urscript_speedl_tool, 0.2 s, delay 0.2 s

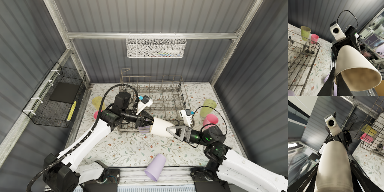R 106 555 259, -96 -18 21, -5 87 48, 69. L 50 564 300, 96 22 -16, -2 -52 -85, 5. Camera 884, 0 77 63, 100 0 0

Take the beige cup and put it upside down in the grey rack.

speedl(in_tool([0.001, 0.003, 0.001, 0.00, 0.00, 0.00]), a=5) # right
rq_move(177) # right
speedl(in_tool([0.004, -0.004, -0.003, 0.03, 0.03, 0.00]), a=5) # left
rq_move(164) # left
